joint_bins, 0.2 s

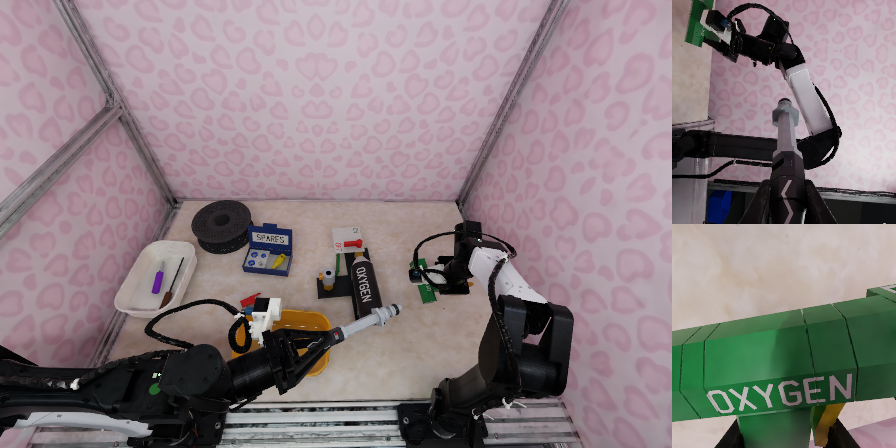R joints -12 89 63 -49 -3 -102, 319 -366 94, 25 0 -97, 97 -1 25, 45. L joints -89 50 42 5 -24 -94, 70 -26 340, 40 -91 -5, 8 -2 100, 22. Camera -105 -28 828, 66 -4 -75, -2 -100 3

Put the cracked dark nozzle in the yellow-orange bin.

142 172 159 118 139 129 0 128 128 128 128 128 128 0
